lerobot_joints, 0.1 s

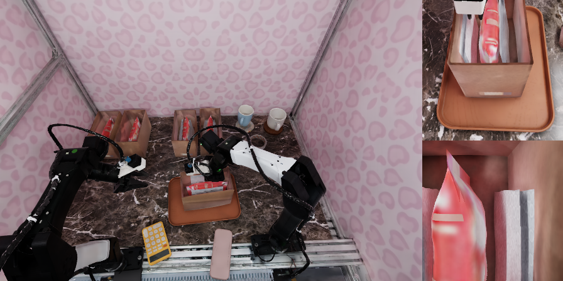R joints 39 94 72 -52 -13 -53, 252 -53 127, 4 34 -94, 100 6 7, 14. L joints 0 72 65 -76 52 84, 208 170 232, 4 -78 -62, -100 -5 0, 40. Camera -137 -26 881, 61 -7 -79, -10 -100 1
{"right_j1.pos": 39.1, "right_j2.pos": 94.3, "right_j3.pos": 72.0, "right_j4.pos": -51.9, "right_j5.pos": -13.1, "right_j6.pos": -53.3, "right_grip.pos": 15, "left_j1.pos": -0.2, "left_j2.pos": 72.3, "left_j3.pos": 64.5, "left_j4.pos": -76.4, "left_j5.pos": 51.8, "left_j6.pos": 83.8, "left_grip.pos": 42}

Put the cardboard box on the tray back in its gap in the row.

{"right_j1.pos": 38.0, "right_j2.pos": 92.2, "right_j3.pos": 82.1, "right_j4.pos": -63.3, "right_j5.pos": -9.3, "right_j6.pos": -48.3, "right_grip.pos": 0, "left_j1.pos": -0.2, "left_j2.pos": 72.3, "left_j3.pos": 64.5, "left_j4.pos": -76.4, "left_j5.pos": 51.8, "left_j6.pos": 83.8, "left_grip.pos": 43}
